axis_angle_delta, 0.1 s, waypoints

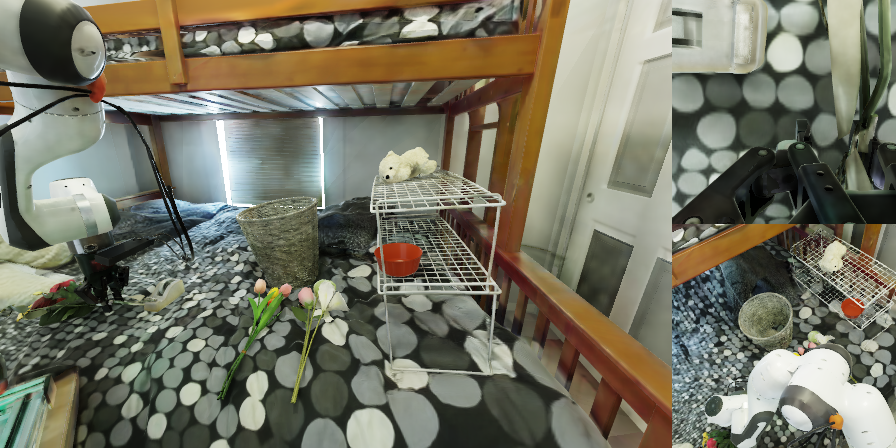R 179 505 50, 4 -3 -100, -73 -69 -1, 33. Camera 241 -387 476, 61 73 -30, 76 -64 -1

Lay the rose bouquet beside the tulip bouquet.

position: 0.2 -2.8 7.0; rotation: -0.08 0.09 -0.99 7.7; gripper: 0.0
